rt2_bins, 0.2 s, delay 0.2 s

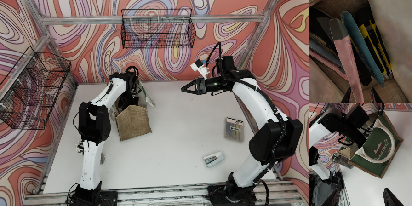R 374 -117 310, 16 91 -37, 63 -39 -68, 60. L 417 148 98, -2 -8 -100, -13 -99 8, 25. Camera -110 46 827, 62 -3 -78, -5 -100 0

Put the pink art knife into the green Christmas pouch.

0 128 128 128 128 128 128 88 129 129 151 122 113 133 60
